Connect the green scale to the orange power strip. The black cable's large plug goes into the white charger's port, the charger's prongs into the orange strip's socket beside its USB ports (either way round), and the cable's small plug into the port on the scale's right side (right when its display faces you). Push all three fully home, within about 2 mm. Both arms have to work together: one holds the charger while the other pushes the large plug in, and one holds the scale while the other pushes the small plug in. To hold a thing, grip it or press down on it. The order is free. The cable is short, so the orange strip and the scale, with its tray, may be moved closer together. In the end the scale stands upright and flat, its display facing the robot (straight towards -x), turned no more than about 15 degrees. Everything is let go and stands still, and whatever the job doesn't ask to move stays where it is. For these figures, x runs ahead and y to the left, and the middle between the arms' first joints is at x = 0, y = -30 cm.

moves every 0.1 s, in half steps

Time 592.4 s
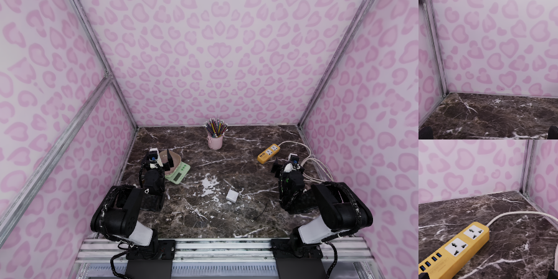C550 R598692372525515596597500475092 L438676376483494598599504517092

R479504491489492495483 L503512488487508501474
R460506481478482490483 L507524476476516503474
R441506473468474486492 L507534464465524506487
R436516470461470483500 L511550462458530506500
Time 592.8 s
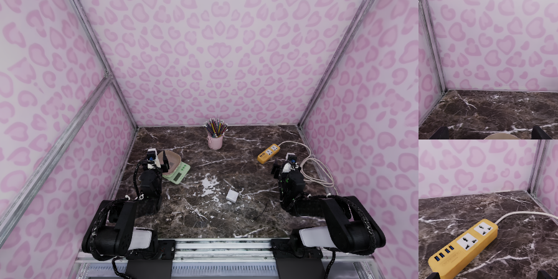C550 R592689369518520596598495483076 L437674373488499599599505512067

R435538468451470480500 L518572462448534506500
R436544470448470477500 L525588459442536507500
R435538468450470478500 L527590456440536508500
R437532465452470478500 L525584454442536507500
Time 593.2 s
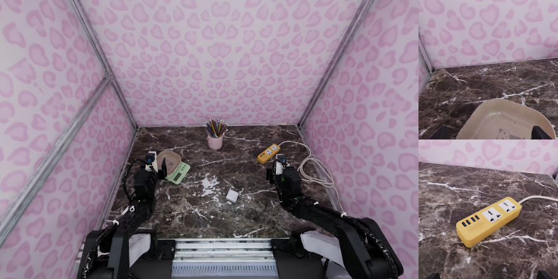C550 R582693364505538592599484501076 L438682367501521598600509497067

R438528463452470478500 L525572454445538507500
R441526463452470478500 L525562454448538506500
R442522461454470479500 L525556454451538506500
R440518460456470480500 L527554453451538506500
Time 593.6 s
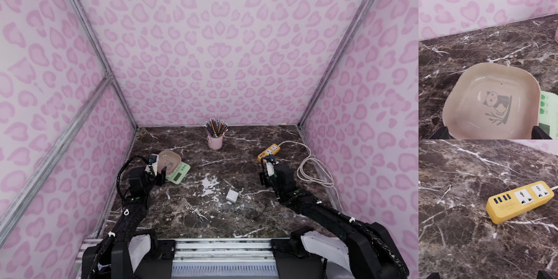C550 R572696360496557582595477521076 L439689362514544589597510480067

R441516458456472480500 L524550453452538504500
R443518460457472478500 L523548455453538505500
R447520460457472478500 L523562448456536502500
R451520458457472478500 L525578440460534502500
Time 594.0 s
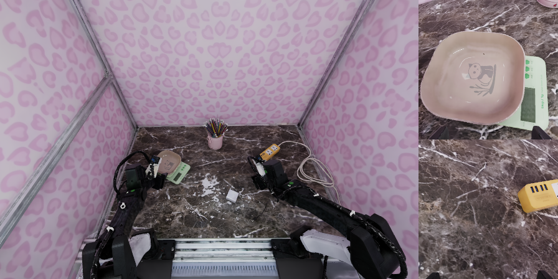C550 R562698355490573568588475540076 L440697357524562574593507464067

R468512469468480486500 L523560448471526500500
R466510468468478486500 L520562456476524501500
R463508466467476485500 L518572459474522499500
R448508466463470483500 L513562466479518498500
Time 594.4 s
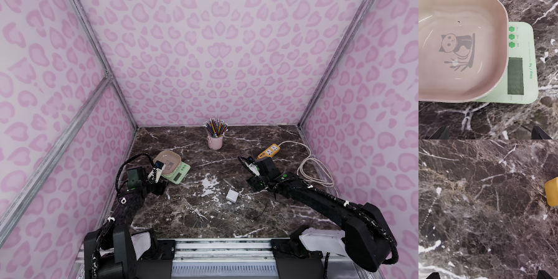C550 R557700352490582556582475551076 L442705353529571564589504455067

R445508463461470483500 L512538472487512498500
R441514456459470482500 L509510482497508498500
R438518449457470481500 L509502489498506496500
R437522446457468481500 L509502489498506496500
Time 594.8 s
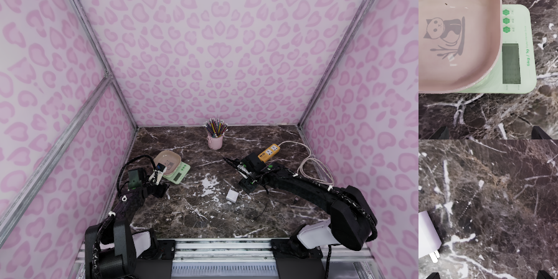C550 R545702347490593536570481569076 L442709351531574560588502452067

R443522448458470480500 L509502489498504496500
R467514459469480484500 L507502490
R471512461471480486500 L506502492
R476508465471482486500 L503502495
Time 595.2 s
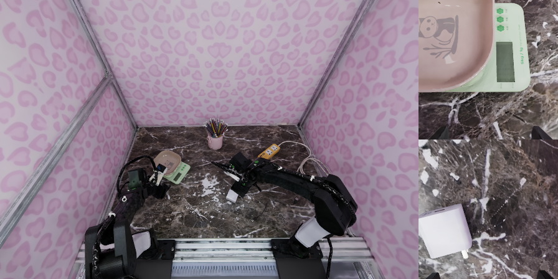C550 R538705342493598521560487579076 L443710349533574558587500451067

R468508469472480488500
R480506472478484490500
R487506470479486491500
R487504472482488491500
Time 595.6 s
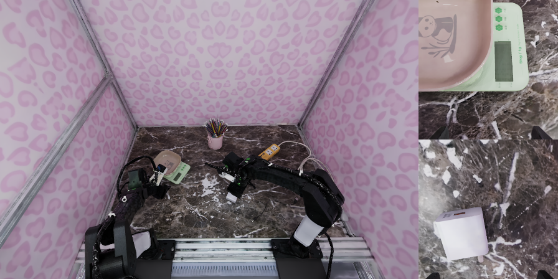C550 R534706340495599513555492583076 L443710349533574558587500451067

R484504477482488491500
R484504477482488491500
R488502478483490493500
R489502476483490493500
